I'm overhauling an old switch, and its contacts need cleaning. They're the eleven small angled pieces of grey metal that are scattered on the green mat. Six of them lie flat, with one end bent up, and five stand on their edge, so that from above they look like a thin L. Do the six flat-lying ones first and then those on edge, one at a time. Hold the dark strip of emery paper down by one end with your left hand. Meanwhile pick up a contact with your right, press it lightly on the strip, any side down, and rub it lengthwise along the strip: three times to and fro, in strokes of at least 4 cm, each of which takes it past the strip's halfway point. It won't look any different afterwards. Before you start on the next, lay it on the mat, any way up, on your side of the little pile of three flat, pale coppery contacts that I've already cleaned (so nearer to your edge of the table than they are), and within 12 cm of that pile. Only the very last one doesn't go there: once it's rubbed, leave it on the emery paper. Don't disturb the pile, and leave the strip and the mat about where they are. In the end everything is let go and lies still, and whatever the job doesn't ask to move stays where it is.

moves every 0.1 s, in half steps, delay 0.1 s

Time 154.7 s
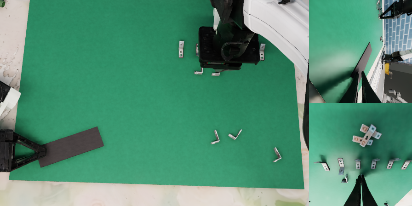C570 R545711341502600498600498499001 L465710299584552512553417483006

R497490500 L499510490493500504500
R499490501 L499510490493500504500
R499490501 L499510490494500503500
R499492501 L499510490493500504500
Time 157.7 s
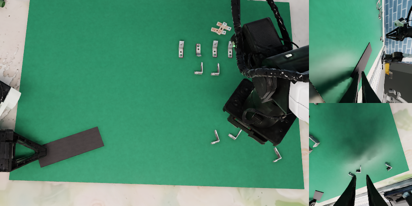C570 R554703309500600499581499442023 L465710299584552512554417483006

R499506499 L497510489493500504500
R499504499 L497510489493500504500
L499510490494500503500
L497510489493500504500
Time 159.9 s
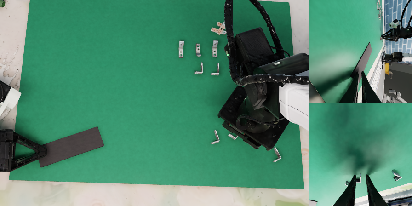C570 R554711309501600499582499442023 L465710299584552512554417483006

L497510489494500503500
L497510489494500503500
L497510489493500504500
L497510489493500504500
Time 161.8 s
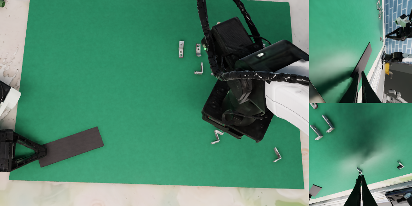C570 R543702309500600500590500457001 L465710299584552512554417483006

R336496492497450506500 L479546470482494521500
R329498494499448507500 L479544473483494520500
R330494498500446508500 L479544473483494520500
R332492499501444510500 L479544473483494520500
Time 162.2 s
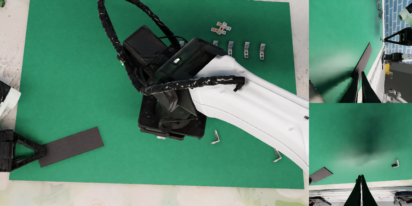C570 R515703308498600498599502486001 L465710299584552512554417483006

R356502498500450508500 L479544473483494520500
R377512496499454507500 L479544473483494520500
R421522495497468503500 L479544473483494520500
R448526499499476501500 L479544473483494520500
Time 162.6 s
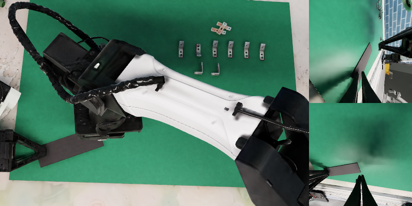C570 R491705307494600498599506513001 L465710299584552512554417483006

R475520500499486501500 L480544475483494520500
R484514504500494503500 L479544473483494520500
R486508509503498506500 L480544475483494520500
R486508509503498506500 L479544473483494520500
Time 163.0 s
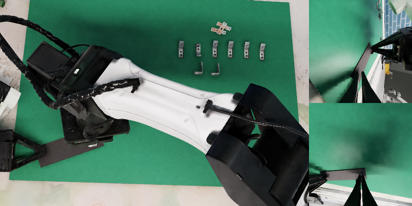C570 R488710306497600495598504520001 L465710299584552512554417483006

R489508506 L479544473483494520500
R494508503 L479544473483494520500
R496506501 L480544475483494520500
R496506501 L480544475483494520500
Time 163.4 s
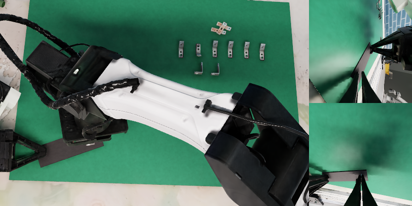C570 R487710307495600496598506521001 L465710299584552512554417483006

R496506501 L480544475483494520500
R496506501 L480544475483494520500
R496506501 L480544472483494520500
R496506501 L480544475483494520500
R466506489 L479544473483494520500
R436504479 L480544475483494520500
R409504466 L482544473483494520500
R399506459 L480544475483494520500
R423506466 L479544473483494520500
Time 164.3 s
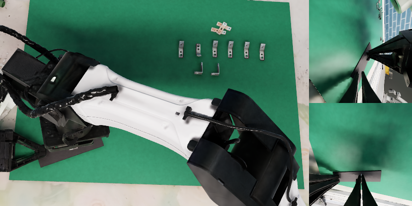C570 R477710304494600497597506524001 L464710299584552512554417483006

R449506478497508500500 L480544472483494520500
R477506489496510499500 L480544475483494520500
R490506496496508499500 L480544475483494520500
R538506515497506500500 L480544475483494520500
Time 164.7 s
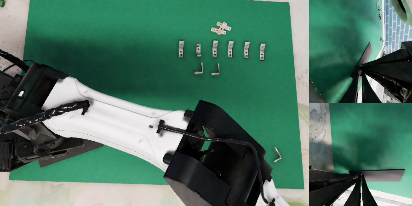C570 R469710300494600497597506523001 L464710299584552512554417483006

R584506532 L482544473483494520500
R613506542 L482544473483494520500
R630506553497504494500 L482544473483494520500
R603506549501502493500 L480544472482494521500
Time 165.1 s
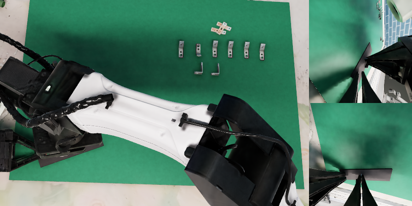C570 R478710303490599495597510522001 L464710299584552512554417483006

R578504538503500494500 L480544472482494521500
R513504507504498493500 L480544472483494520500
R462504485503500492500 L482544473483494520500
R425504471503502492500 L482544473483494520500
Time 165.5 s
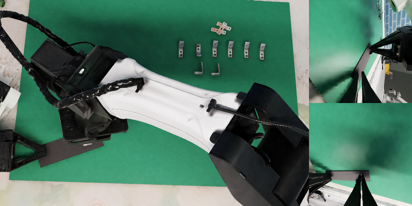C570 R485710306491599495597510522001 L464710299584552512554417483006

R395504458 L482544473483494520500
R414506459 L480544472483494520500
R439506471499508499500 L480544472482494521500
R476506487497510497500 L480544472482494521500
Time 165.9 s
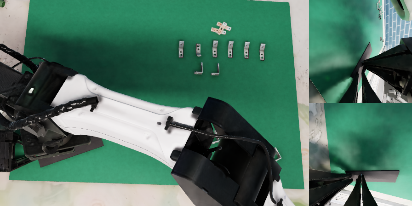C570 R471710301493600497597507525001 L464710299584552512554417483006

R492506497497508497500 L482544473483494520500
R540506517499506499500 L480544475483494520500
R584506535 L482544473483494520500
R615506546 L480544472483494520500
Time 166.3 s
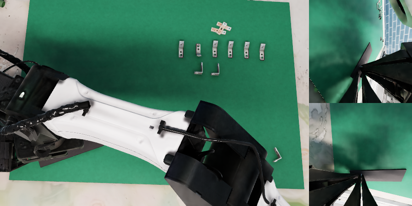C570 R470710300492600497597509523001 L464710299584552512554418483006

R633506556499504493500 L482544473483494520500
R605506550500502492500 L480544472483494520500
R579506536501500493500 L480544472483494520500
R511504506503498494500 L480544472483494520500
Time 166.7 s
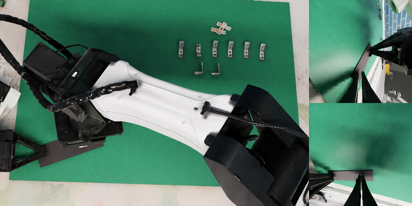C570 R484710306490599495597511521001 L464710299584553512554418483006

R466504483503500492500 L480544472483494520500
R428504471503502492500 L482544473483494520500
R398504458503504494500 L482544473483494520500
R412506461 L480544472483494520500
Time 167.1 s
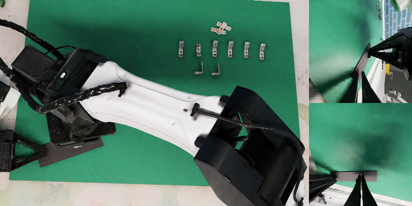C570 R479710305493600497597507523001 L464710299584553512554418483006

R439506471499508499500 L480544472480494520500
R474506489497510497500 L480544472480494520500
R493506499497508497500 L482544473483494520500
R541506518497506497500 L482544473483494520500
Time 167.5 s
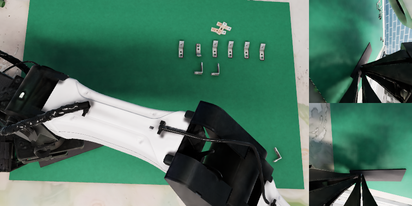C570 R469710300494600497597507524001 L464710299584553512554418483006

R585506536 L482544473483494520500
R613506545 L480544472482494518500
R635506555499504493500 L480544472480494520500
R608506550501504493500 L480544472480494520500
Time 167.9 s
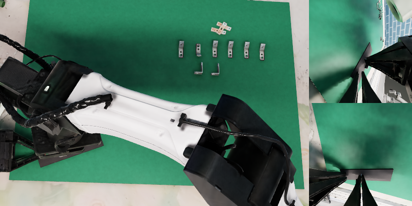C570 R477710302490599495597510522001 L464710299584553512554418483006

R579506536503500494500 L482544473482494518500
R538504518504500493500 L482544473482494518500
R517504506503500492500 L482544473483494520500
R514504506503502492500 L482544473483494520500
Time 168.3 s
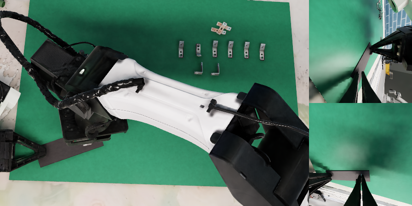C570 R485710306489599495597512522001 L464710299584553512554418483006

R516504507503502492500 L480544472482494518500
R517504508503502492500 L480544472482494518500
R514504508501502493500 L480544472480494520500
R514504508501502493500 L482544473482494518500
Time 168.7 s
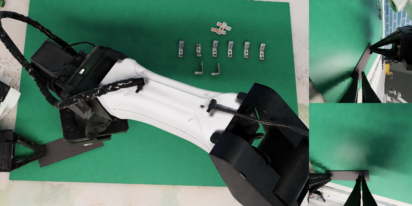C570 R486710307490599495597511522001 L464710299584553512554418483006

R514504508501502493500 L482544473483494520500
R514504508501502493500 L482544473483494520500
R511504506501502493500 L482544473483494520500
R508504503 L480544472482494518500
R506504503 L480544472480494520500
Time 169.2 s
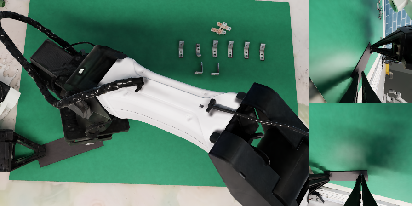C570 R487710307492600496597509522001 L464710299584553512554418483006

R504504501 L480544472480494520500
R504504501 L482544473483494520500
R504504501 L482544473483494520500
R503504500 L482544473483494520500
R503480500 L482544473483494520500
R500458500 L480544472482494518500
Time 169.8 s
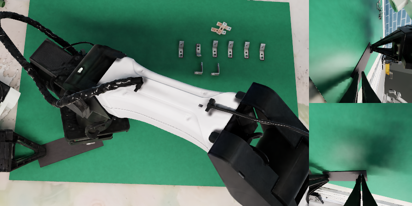C570 R487710307494600496597507522001 L464710299584553512554418483006

R506440503 L483540475483494517500
R506426508499502507500 L486534477486496514500
R530432521500506508500 L490526482489496511500
R551434534501508510500 L496520484490498507500
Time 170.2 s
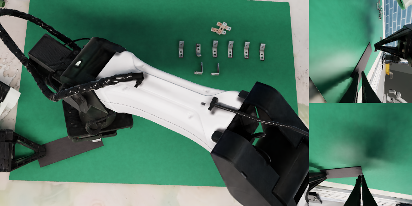C570 R491707308500600495598501521001 L464710299584553512554418483006

R582438551504508513500 L497514486492500506500
R605444559506508511500 L500508489493500501500
R625456567507508510500 L500508489494500503500
R629464574507508510500 L500508489494500503500
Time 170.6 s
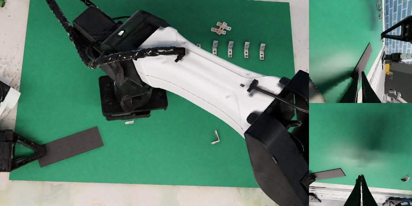C570 R507704316502600494599499512001 L464710299584553512554418483006

R630468576509506508500 L500508489494500503500
R626468580510506510500 L499508490494500503500
R621466577513504510500 L500508489493500501500
R616466573513502510500 L500508489493500501500
